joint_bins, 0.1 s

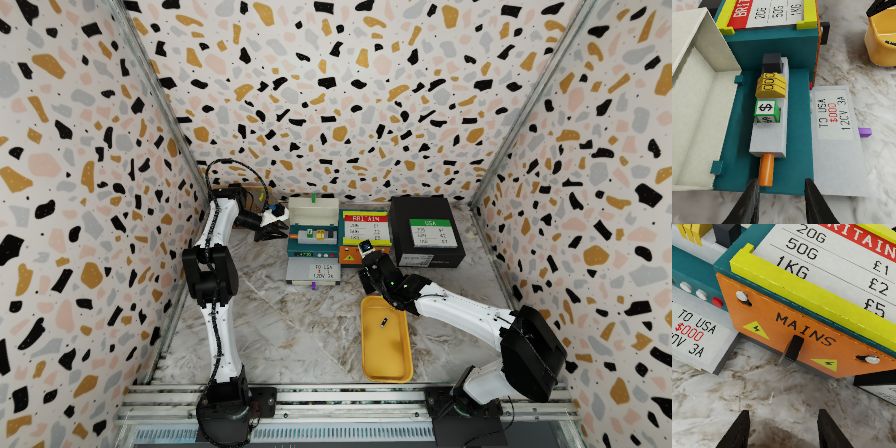R joints 44 88 57 -15 23 9, 338 -63 142, 72 17 -67, 37 -91 17, 47. L joints 5 133 125 -82 54 97, 462 211 170, 8 -81 -58, -100 -3 -9, 31. Camera -100 59 905, 63 -2 -78, -1 -100 2

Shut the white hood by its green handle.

121 117 114 137 118 112 123 123 120 123 137 116 109 87
